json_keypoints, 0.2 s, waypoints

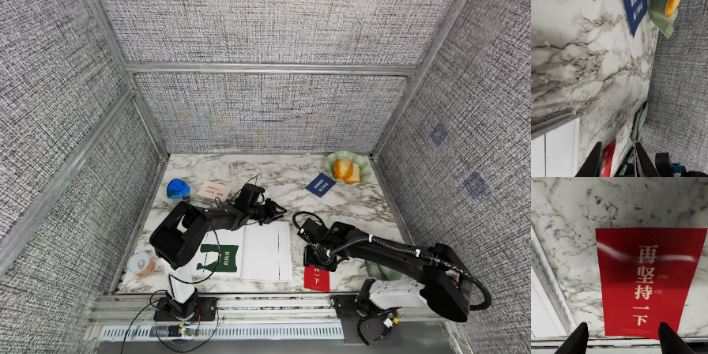R 126 -144 54, 1 7 -100, -17 -98 -7, 59. L 320 -35 90, 21 -86 -47, 10 -45 89, 27. Camera -141 52 868, 64 -2 -77, -2 -100 2
{"right": {"points": [124.3, -152.4, 173.3, 132.7, -104.9, 56.6, 119.1, -182.2, 50.7]}, "left": {"points": [294.2, 68.6, 145.9, 322.3, -45.2, 110.9, 317.5, -23.9, 69.3]}}

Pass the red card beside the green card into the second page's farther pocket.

{"right": {"points": [124.5, -160.2, 161.7, 131.1, -121.5, 41.5, 116.5, -199.9, 41.9]}, "left": {"points": [295.2, 61.2, 143.9, 320.2, -54.3, 112.4, 316.0, -33.9, 69.9]}}
